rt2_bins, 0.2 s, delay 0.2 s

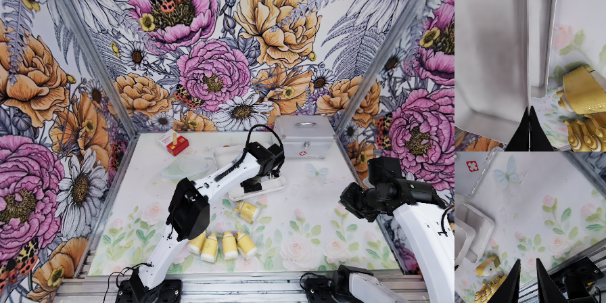R 220 -335 192, 35 0 -94, -66 -71 -25, 25. L 341 -13 124, 27 18 -95, -93 -20 -31, 2. Camera -62 58 798, 65 -1 -76, -1 -100 0

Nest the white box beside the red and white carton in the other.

0 128 128 128 128 128 128 187 125 120 117 129 129 129 255
